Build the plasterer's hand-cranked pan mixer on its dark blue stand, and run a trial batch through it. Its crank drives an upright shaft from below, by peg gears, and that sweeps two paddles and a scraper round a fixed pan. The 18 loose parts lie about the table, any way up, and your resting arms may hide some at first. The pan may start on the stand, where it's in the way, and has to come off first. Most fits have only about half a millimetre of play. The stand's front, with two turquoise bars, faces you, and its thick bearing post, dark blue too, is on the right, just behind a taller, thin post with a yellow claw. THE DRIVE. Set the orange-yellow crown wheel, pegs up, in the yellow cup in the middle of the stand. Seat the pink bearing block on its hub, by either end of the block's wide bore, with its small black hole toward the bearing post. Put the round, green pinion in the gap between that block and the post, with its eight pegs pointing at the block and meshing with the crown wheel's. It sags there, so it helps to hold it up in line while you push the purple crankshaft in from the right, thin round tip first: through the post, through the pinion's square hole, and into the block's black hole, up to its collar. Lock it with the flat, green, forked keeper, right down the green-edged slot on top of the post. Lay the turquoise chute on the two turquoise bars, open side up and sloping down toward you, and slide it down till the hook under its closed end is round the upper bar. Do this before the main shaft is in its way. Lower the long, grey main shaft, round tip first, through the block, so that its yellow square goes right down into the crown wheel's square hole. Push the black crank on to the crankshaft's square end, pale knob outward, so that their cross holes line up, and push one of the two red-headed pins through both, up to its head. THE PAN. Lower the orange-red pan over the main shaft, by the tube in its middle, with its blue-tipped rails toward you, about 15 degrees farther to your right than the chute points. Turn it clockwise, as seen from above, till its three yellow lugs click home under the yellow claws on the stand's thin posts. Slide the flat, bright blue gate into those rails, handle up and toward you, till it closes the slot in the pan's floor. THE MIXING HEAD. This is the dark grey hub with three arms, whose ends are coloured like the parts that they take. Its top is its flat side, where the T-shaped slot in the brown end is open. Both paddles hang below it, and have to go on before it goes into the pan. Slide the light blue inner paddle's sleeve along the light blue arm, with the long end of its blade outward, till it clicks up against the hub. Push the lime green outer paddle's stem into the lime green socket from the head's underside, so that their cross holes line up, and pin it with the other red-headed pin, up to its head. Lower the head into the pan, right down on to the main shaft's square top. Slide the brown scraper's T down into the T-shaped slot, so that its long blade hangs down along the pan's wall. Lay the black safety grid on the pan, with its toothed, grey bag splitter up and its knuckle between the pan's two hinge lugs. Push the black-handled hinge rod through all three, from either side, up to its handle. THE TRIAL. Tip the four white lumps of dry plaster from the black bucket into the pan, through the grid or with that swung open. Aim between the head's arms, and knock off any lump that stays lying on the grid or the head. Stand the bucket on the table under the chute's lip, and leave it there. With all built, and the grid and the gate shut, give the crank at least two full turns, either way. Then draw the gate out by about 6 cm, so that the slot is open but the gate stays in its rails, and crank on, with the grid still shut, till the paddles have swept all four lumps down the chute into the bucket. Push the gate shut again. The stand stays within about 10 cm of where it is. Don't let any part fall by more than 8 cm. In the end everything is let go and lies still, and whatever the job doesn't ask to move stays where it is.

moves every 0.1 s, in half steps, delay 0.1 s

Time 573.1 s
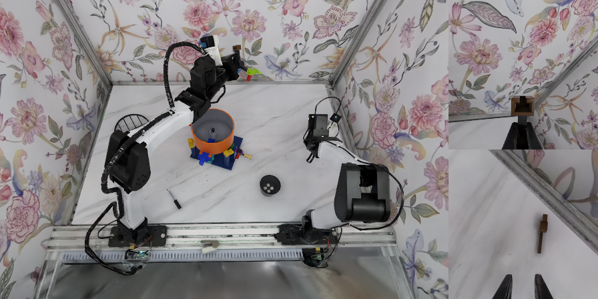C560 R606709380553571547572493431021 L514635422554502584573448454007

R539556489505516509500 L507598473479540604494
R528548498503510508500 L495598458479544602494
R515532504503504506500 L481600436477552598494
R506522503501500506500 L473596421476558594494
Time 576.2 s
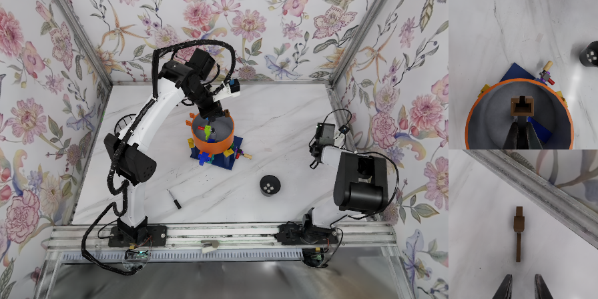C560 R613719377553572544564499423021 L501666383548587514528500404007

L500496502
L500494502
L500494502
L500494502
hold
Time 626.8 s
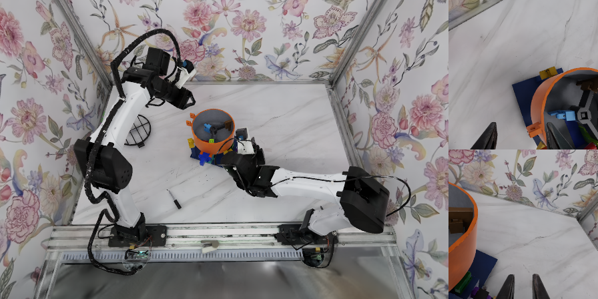C560 R527682367516526595595468493017 L469669401543581540579487440046

L344584523458416516500
L345586514460418515500
L345590502462418515500
L344592494462418517500
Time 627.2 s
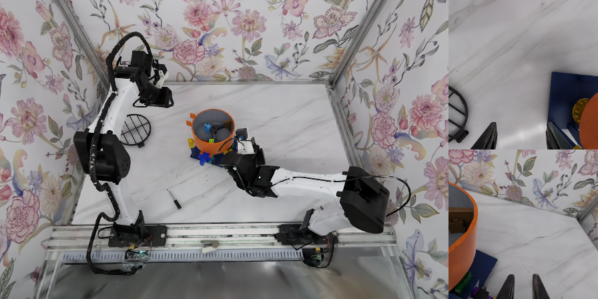C560 R527682367516526595595468493017 L445681407523590537596484479046

L346600482462420517500
L349612472462420517500
L362618460462426515500
L373618456466432515500
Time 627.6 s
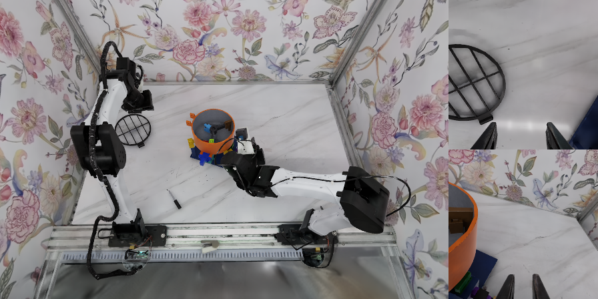C560 R527682367516526595595468493017 L422694408506596529598489519046

L400608459474444514500
L420598462478456513500
L447580469483470512500
L464566474487480510500
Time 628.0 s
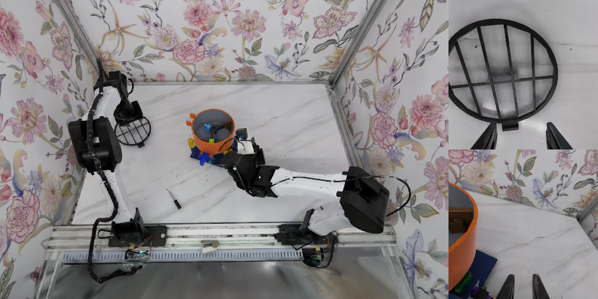C560 R527682367516526595595468493017 L408709404496598518590495544046

L477546475489486510500
L483532476489490508500
L485524476489492508500
L486522474487494506500
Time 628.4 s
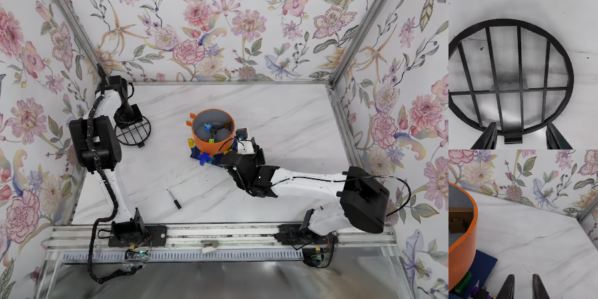C560 R527682367516526595595468493017 L406713404494598518588496548046

L486524472487494506500
L488524469487494506500
L490522471487494506500
L493514479490496503500
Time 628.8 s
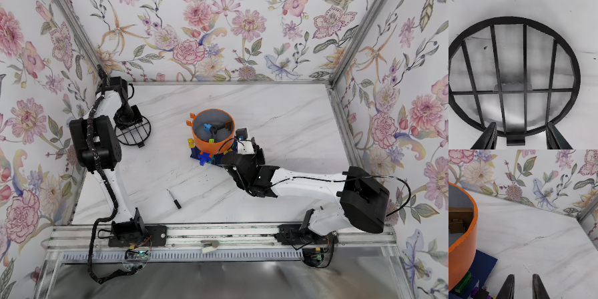C560 R527682367516526595595468493017 L405714403492598516587499549046

L496506486494498503500
L499502490
L501500492
L501498496
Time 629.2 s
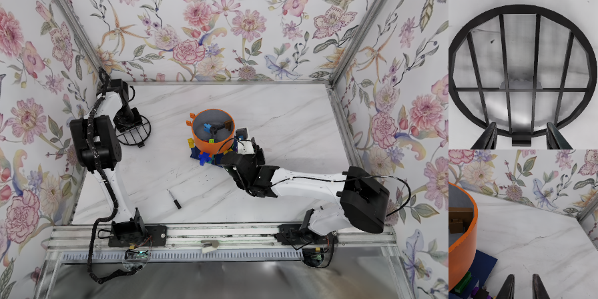C560 R527682367516526595595468493017 L404716401490599513586502550046

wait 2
L500496502
L500496502
L500496502
L500496502
L500496502
L500496502
L500496502
L500496502
L500496502
L500496502
L500496502
L496512503502498498513
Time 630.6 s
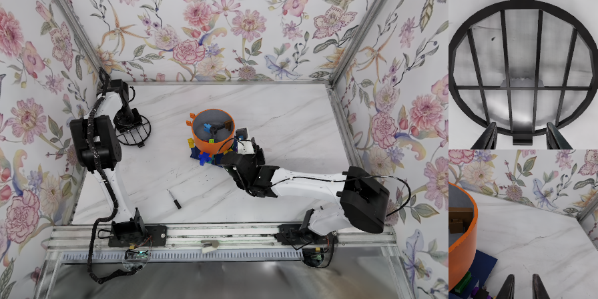C560 R527682367516526595595468493017 L404716401490599512586502550046

L493526505501496496513
L493542507501496494507
L495552511501498494500
L500560512
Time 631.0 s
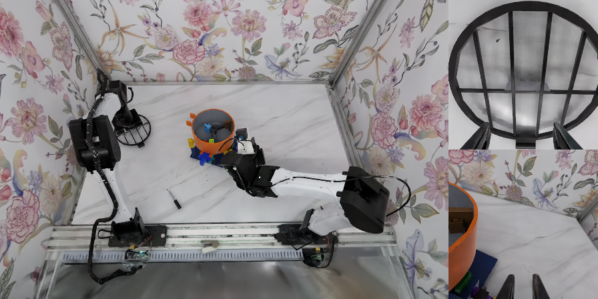C560 R527682367516526595595468493017 L403717400491599512586502552058

L502564512
L504548512
L504532512
L503522510
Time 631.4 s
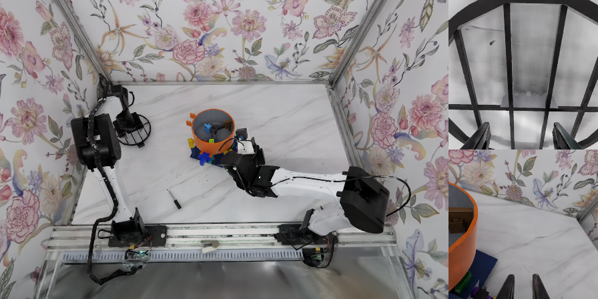C560 R527682367516526595595468493017 L402723401492599512585501552058

L503520508
L505520505
L504520503
L504518501
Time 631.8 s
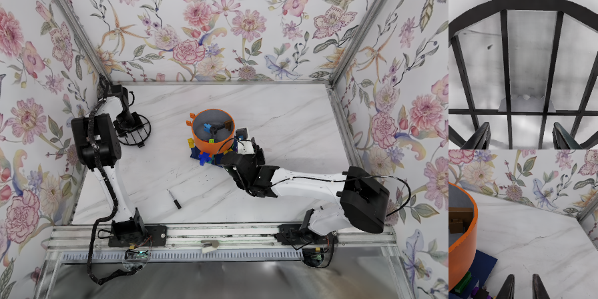C560 R527682367516526595595468493017 L402724402492599513585500552058

L504514499
L502508500
hold
hold
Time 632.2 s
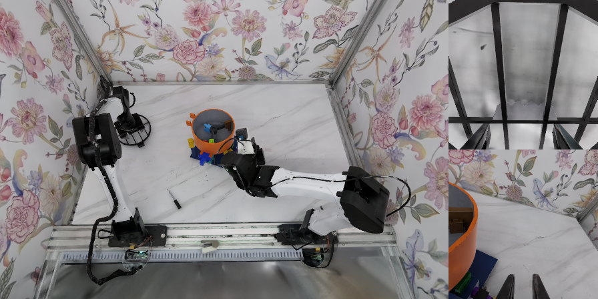C560 R527682367516526595595468493017 L402726402493599513585499552058

hold
L500500500500500500460
L500500498500500500460
L500500500500500500460
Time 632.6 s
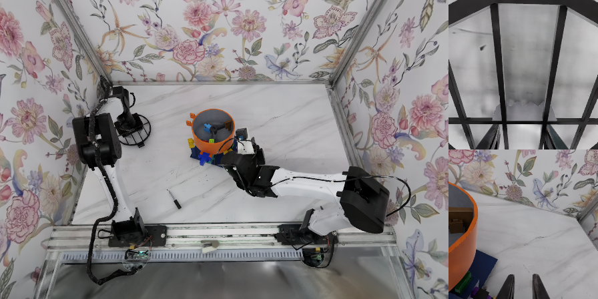C560 R527682367516526595595468493017 L402726402493599513585499552036

L500500498500500500469
L500500498500500500469
L500500498500500500469
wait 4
R501492506497498508529 L500480498
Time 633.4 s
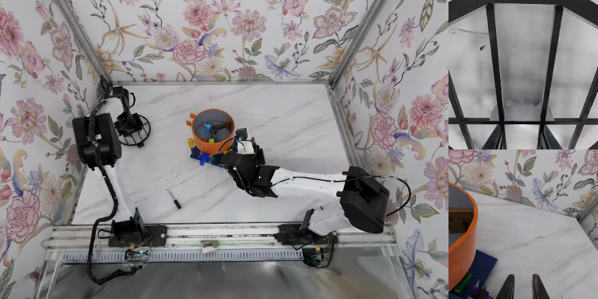C560 R527682367516526595595468493017 L402726402493599513585499552032

R501482510492498517529 L500462498
R499480526483496537515 L511436509502506500490
R497478539477494555500 L521410521506512499490
R494488547469492573500 L549386554522532497490
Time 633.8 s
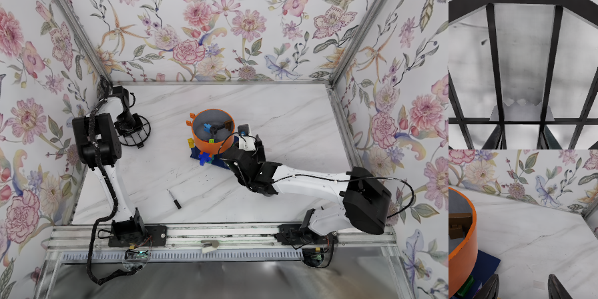C560 R527681369514530594596473494046 L403726401494599511585500552032

R486500548462490582500 L574378575535550493490
R477502543459488588500 L612380584543568492490
R473496538458488592500 L631374592553580491490
R470490530458486594500 L640370599564586494490
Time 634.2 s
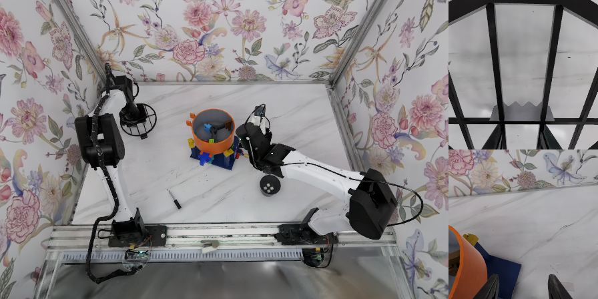C560 R529679380499548588599513494046 L413715410501598521594492532032

R469482526458486594500 L644364600570588495490
R470470520456486595500 L648360593574588496490
R472460518456486597500 L653356587578588496490
R478452513456486597500 L655350574582588497490
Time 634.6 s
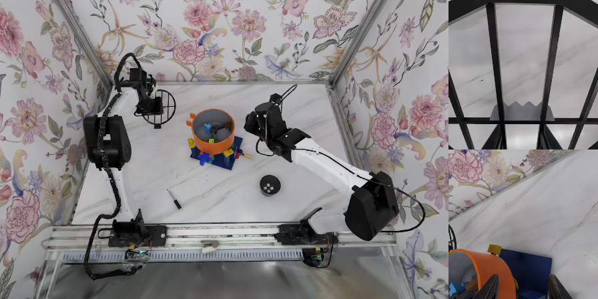C560 R529676387475558578584553488046 L434707420518591538598485489032

R481448507456484595500 L658344564586588497490
R488438500454482595500 L660342548589586498490
R494424497456480595500 L662346533589586498490
R503416490457478590500 L662350517591584498490
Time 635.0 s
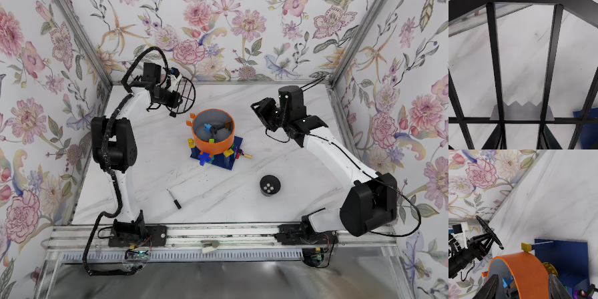C560 R532668391449554567553581474046 L457696428539576552584493447032

R506412481459476586500 L660346507593584498490
R505418473463474573500 L658342491596582495490
R504424471468472565500 L657334481600580495490
R500438470476474550500 L655332463602578493490
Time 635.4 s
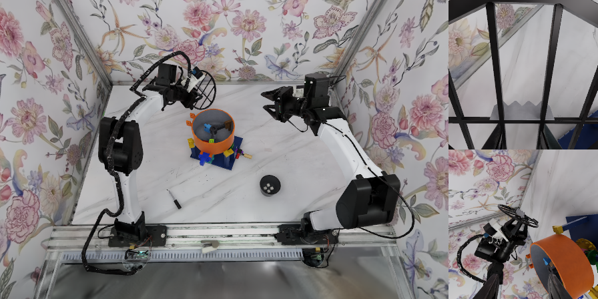C560 R537657392428541556520589460046 L480687428560560553557514419032

R500450472481478539500 L653330452604576492490
R495466476487482526500 L647332436608574490490
R494476483492486517500 L641334425609574488490
R492484489495490511500 L632342416607568484490
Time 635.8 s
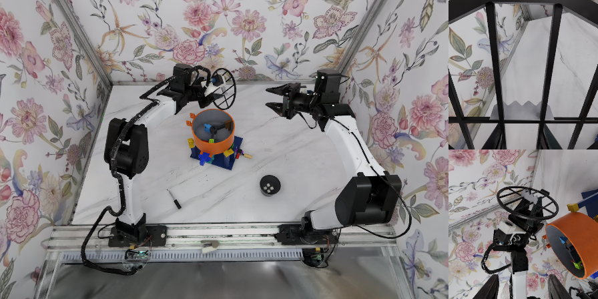C560 R538651390419532549507588453046 L503677421579541546527544414032

R495486491499492508500 L623348411605564482490
R495486493499494506500 L606366415594554481490
R497488494501494506500 L593380423584546481490
R497488496501496504500 L569402444566534481490
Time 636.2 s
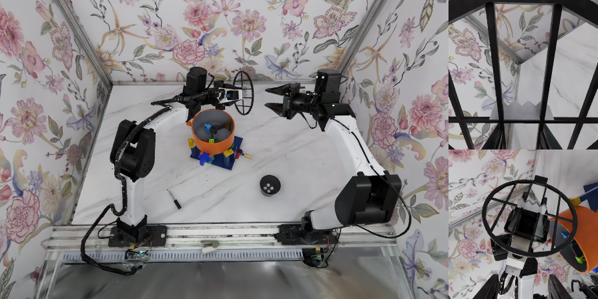C560 R538650389417531546505587451046 L522668410592522531505573432032

R500492498 L553422461550524483490
R500494500 L533440477537514487490
L521452487527508488490
L515458492521506491490
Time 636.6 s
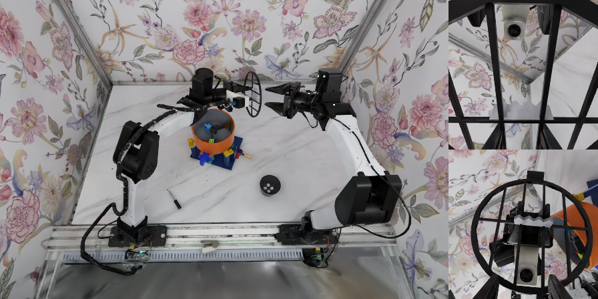C560 R537649389416529545505588452046 L529662404596513525502584445033

L513462492517506492490
L511464492515506492490
L511464492513506492490
L511466492511506492490
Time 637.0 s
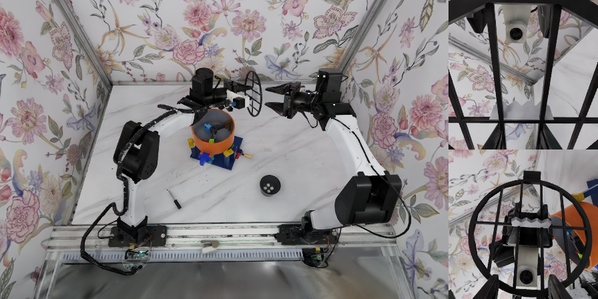C560 R537649389416529545505588452046 L530660404596511524503586448033

L507470495509504495490
L506476497508502497490
L502482500
L500490502
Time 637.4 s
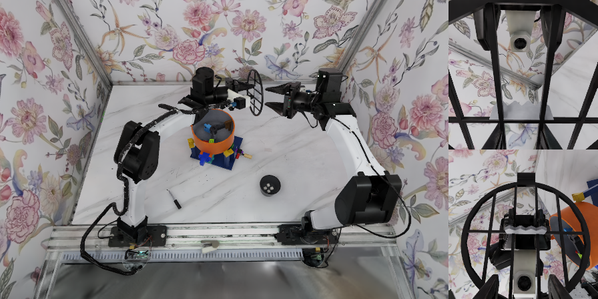C560 R537649389416529545505588452046 L531658403597508522504588452033

L498496500
hold
hold
hold
R491504509502498500512
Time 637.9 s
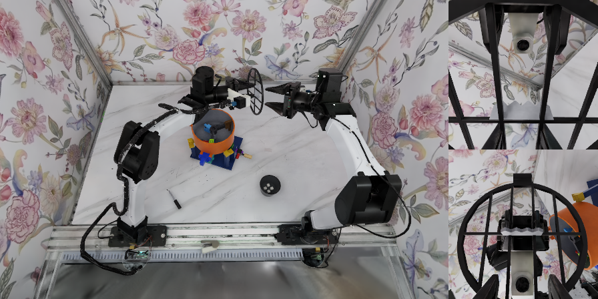C560 R537649389416529545505588452046 L531657403597508522504588453033

R484506516502498500512
R477508521504498501507
R475504523
R466500521506500501500
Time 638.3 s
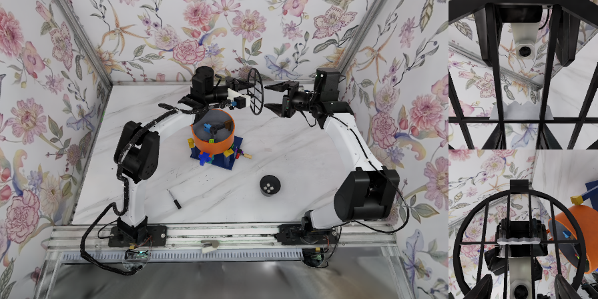C560 R537651391415530544505587451058 L531657403597508522504588453033

R464502521506500501500
R466500519506502501500
R468500518506502499500
R479496513506502499500
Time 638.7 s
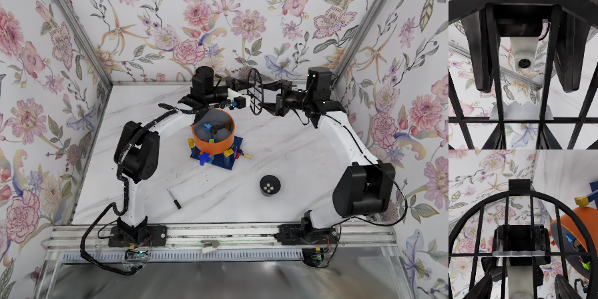C560 R532652393415529544505587451058 L531657403597508522504588453033

R487496510506502499500
R493492507506502501500
R493490505506500501500
R493492505506500501500
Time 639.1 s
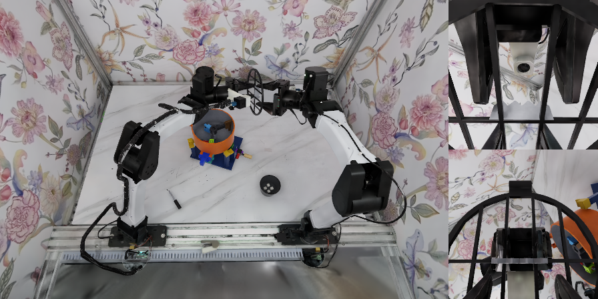C560 R531653394415530544505587451058 L531657403597508522504588452033

R492492503506500501500
R492494503
R494496501
hold
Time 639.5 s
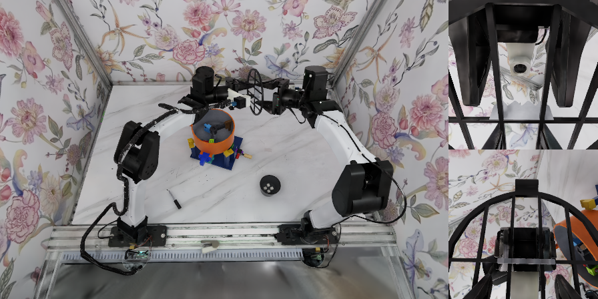C560 R530651395415528545504588453058 L531657403597508522504588452033

hold
R500504498
R500506498
R500506498
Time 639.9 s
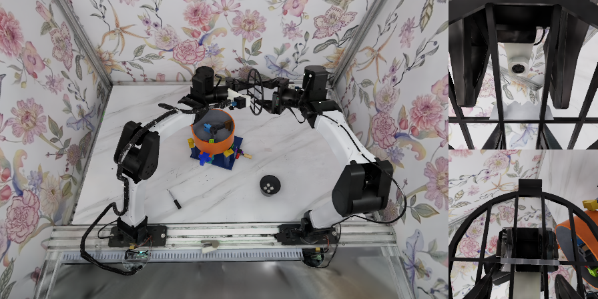C560 R530651395415528546504589454058 L531657403597508522504588452033

R500506498
R500506498
R500506498
R500506498
R500504498
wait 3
R500500500500500498460
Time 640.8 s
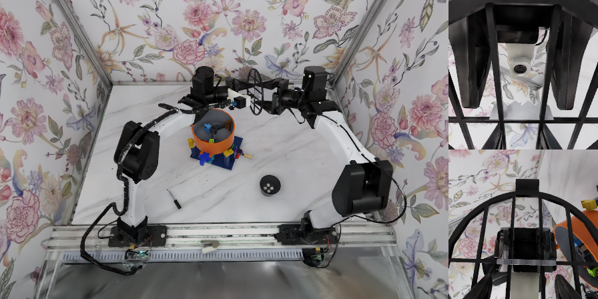C560 R530652395415528545504588453058 L531657403597508523504588452033

R500500500500500498460
R500500500500500500460
R500498500502500500468
R500498500502500500468
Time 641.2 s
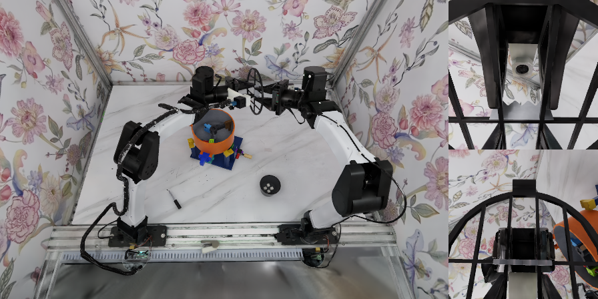C560 R530652395415528545504588453033 L531657404597508523504588452033

R502498500502500500468
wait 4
L502502498500502500514
L502500498500502500514
L500500500500502500512
L502502500
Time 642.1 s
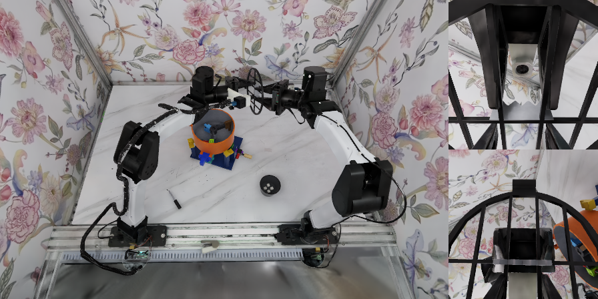C560 R530652395415528545504588453033 L531657404597508523504588453045

hold
hold
L488502498
L475500495
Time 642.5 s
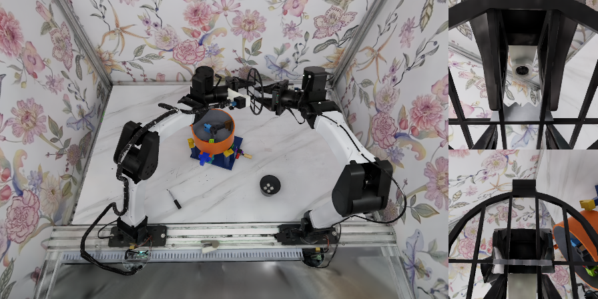C560 R530652395415528545504588453033 L531657403597508522504588453045

L468500490
L465498493
L469496494
L477498495
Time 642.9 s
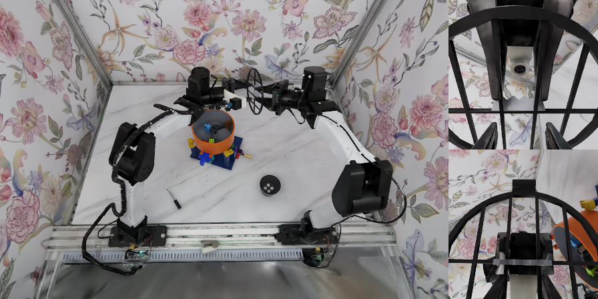C560 R530652395415528545504588453033 L527656401597509522503588452045

L481500496
L482500498
L478500499
L476500499
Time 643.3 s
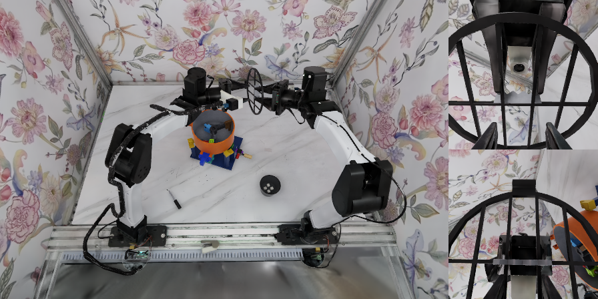C560 R530652395415528545504588453033 L525656400597509521503587451045

L482498500
L488496502
L494498503
L494500503
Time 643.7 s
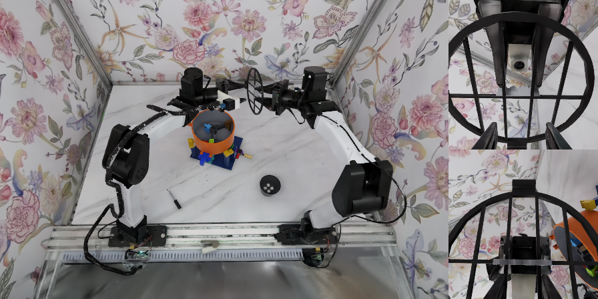C560 R530652395415528545504588453033 L523656400597509521503587451045

L494500503
L494500503
L496500503
L496498503
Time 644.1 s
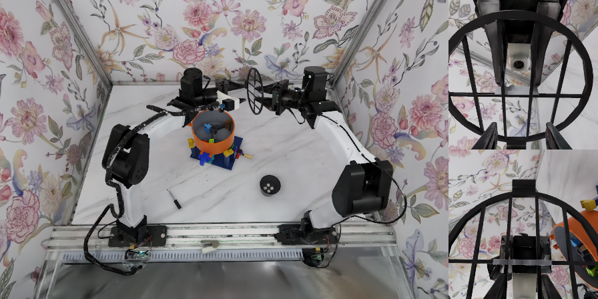C560 R530652395415528545504588453033 L522656400597509521503587452045

hold
hold
hold
hold
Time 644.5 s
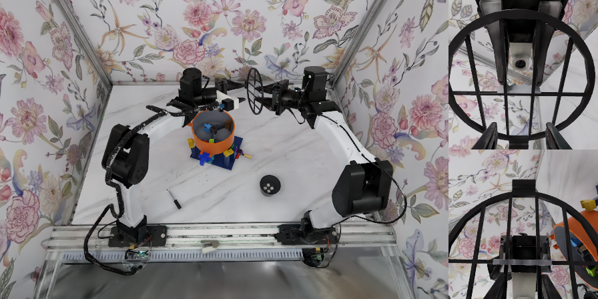C560 R530652395415528545504588453033 L522656400597508522504588453045

hold
L497482506496500501481
L496462513494498501481
L503432504474496501489
L511408492454494502500
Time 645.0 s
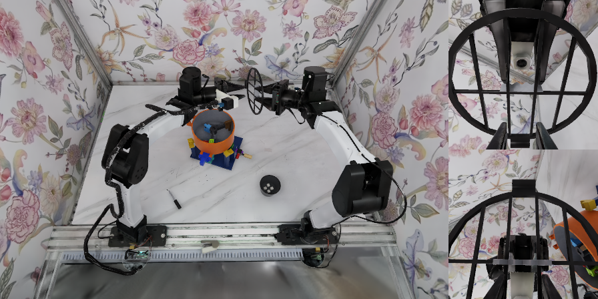C560 R530652395415528545504588453033 L521654401597508522504587452027

L512426472428488503500
L511456458408482506500
L515502444394476510500
L516530441389472513500
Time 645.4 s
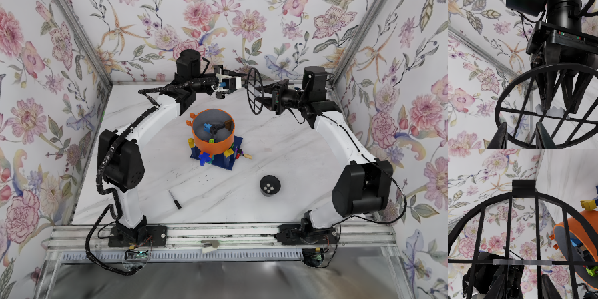C560 R530652395415528545504588453033 L522639397596513523507572431027

L512548440387468515500
L506552439391464516500
L497554434395460516500
L493556428397456518500
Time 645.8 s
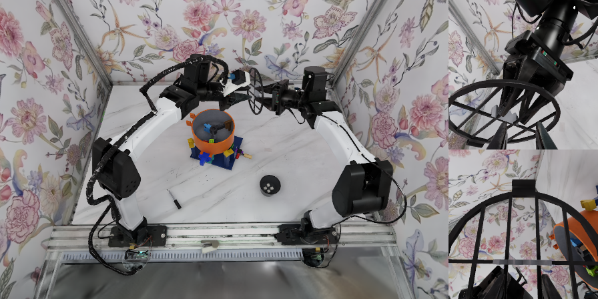C560 R530652395415528545504588453033 L524645387592531523513530406027

L486566423400452521500
L479584420400450525500
L471600419401446529500
L463606416403442531500
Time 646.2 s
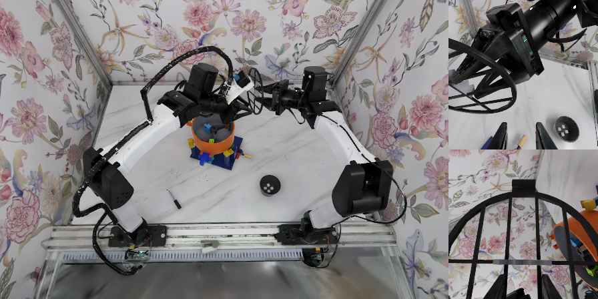C560 R530652395415528545504588453033 L524649375586545522528494404027

L452606414410436534500
L446604410414432538500
R490500501507496493490 L434602410423428540500
R482500500514492486490 L426604411427426542500
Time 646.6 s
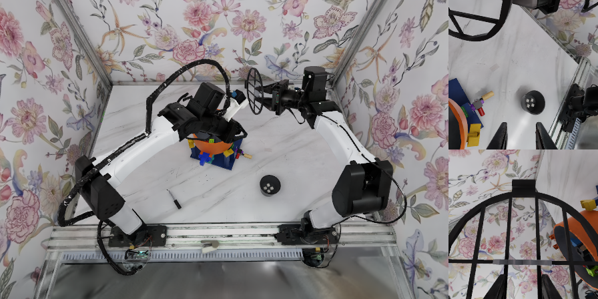C560 R530652395415528545504588454033 L518663359571568518557459429027

R472500502531486472490 L409608409433420545500
R462500505543482460490 L401608410440418548500
R455504508554476451490 L389608412449414553500
R451516509559472444490 L380606415455410556500
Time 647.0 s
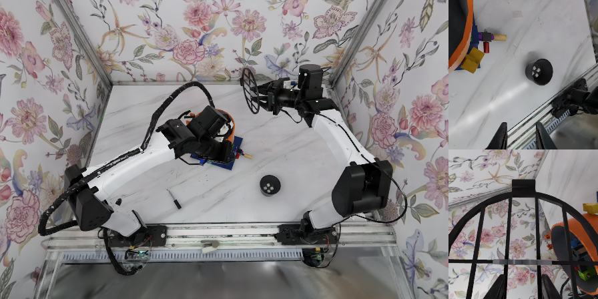C560 R525650393415530543518593469033 L506677343552584514583455467027

R450530505561468440490 L367608423465408557500
R452534500564466437490 L355606428476406560500
R453536496564462437490 L348604437488408558500
R455534494564460437490 L345600444498410559500
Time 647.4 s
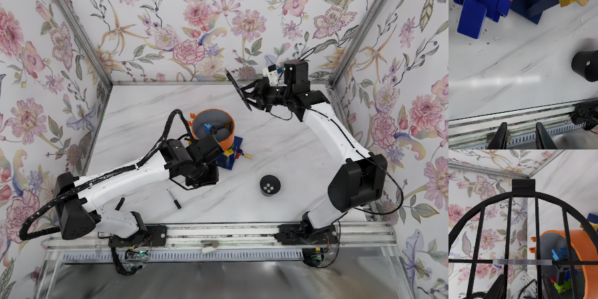C560 R516651392416539538544590505033 L490691329526596513596473509027

R457536492564456437490 L349598457507420554500
R460538487564454437490 L357592468513428551500
R461542483563452439490 L379582482516442542500
R463544481561450440490 L402572491517456536500
